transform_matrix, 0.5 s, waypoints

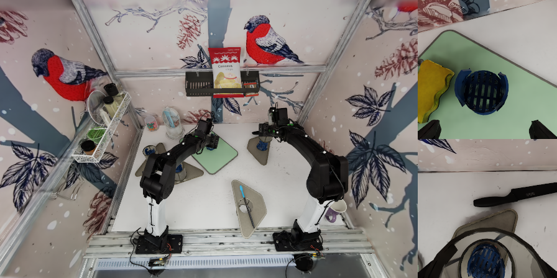R 511 -253 189, 70 -1 -72, -2 -100 0, 77. L 497 76 137, 66 -23 -71, -32 -95 0, 81. Camera -131 70 880, 65 1 -76, -1 -100 -2
right matrix: 0.715 -0.016 0.699 0.511 -0.010 -1.000 -0.013 -0.253 0.699 0.003 -0.715 0.189; gripper: 0.077
left matrix: 0.675 -0.322 0.664 0.497 -0.227 -0.947 -0.228 0.076 0.702 0.003 -0.712 0.137; gripper: 0.081

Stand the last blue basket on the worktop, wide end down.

right matrix: 0.705 -0.016 0.709 0.512 -0.010 -1.000 -0.013 -0.252 0.709 0.002 -0.705 0.122; gripper: 0.070
left matrix: 0.674 -0.303 0.674 0.541 -0.214 -0.953 -0.214 0.064 0.707 0.000 -0.707 0.093; gripper: 0.080
